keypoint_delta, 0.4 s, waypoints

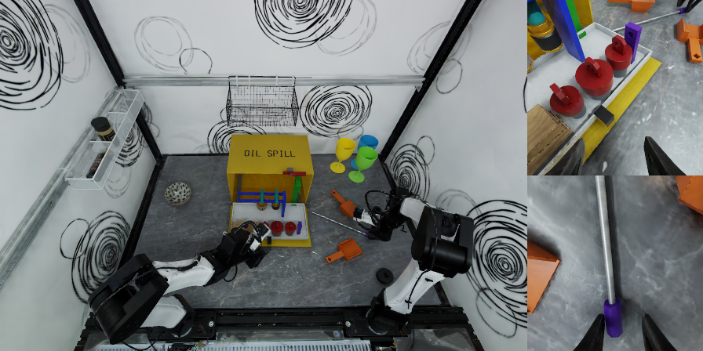R 446 881 430, -12 99 10, 51 -2 86, 36. L 6 822 355, 63 58 51, 63 0 -78, 55. Camera 901, 1 77 64, 100 -1 0

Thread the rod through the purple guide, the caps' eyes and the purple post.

R496505496497499491502502499 L500500500497500504503500497
